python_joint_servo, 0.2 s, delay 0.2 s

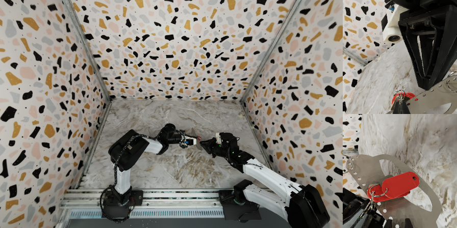R joints 26 56 25 -4 -15 77, 256 -127 132, 60 59 -55, -35 -42 -83, 13. L joints -42 108 47 48 39 49, 286 -87 146, 15 -97 -17, -76 -1 -65, 2. Camera -144 77 874, 64 -3 -76, -1 -100 3
right.servo_j([0.460, 0.978, 0.440, -0.066, -0.265, 1.348])
right.gripper.move(0.013)
left.servo_j([-0.726, 1.891, 0.828, 0.837, 0.689, 0.857])
left.gripper.move(0.002)

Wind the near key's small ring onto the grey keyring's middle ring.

right.servo_j([0.810, 1.010, 0.436, 0.055, 0.483, 1.626])
right.gripper.move(0.014)
left.gripper.move(0.000)
